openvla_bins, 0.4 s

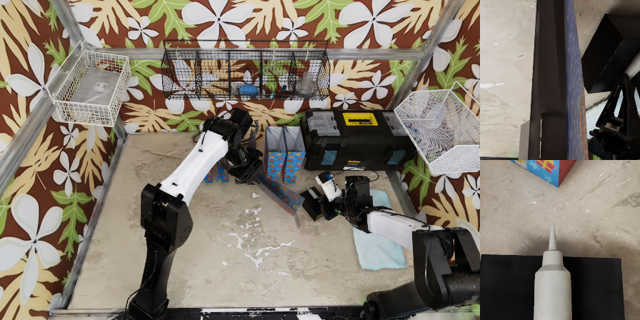R 278 140 934, -36 -4 93, 86 -39 32, 17. L 60 57 824, 55 58 60, 62 -77 17, 22. Camera 878, 0 -62 -78

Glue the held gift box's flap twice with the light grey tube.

128 128 128 128 128 128 35 128 128 128 128 128 128 52
